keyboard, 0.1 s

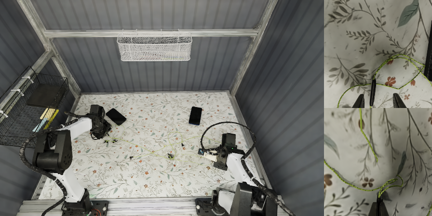R 288 853 340, 5 95 31, 32 -31 90, 4. L -346 850 514, 3 94 33, 64 -27 72, 33. Camera 882, -1 77 64, 100 1 0

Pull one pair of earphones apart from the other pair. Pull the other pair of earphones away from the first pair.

R> x4
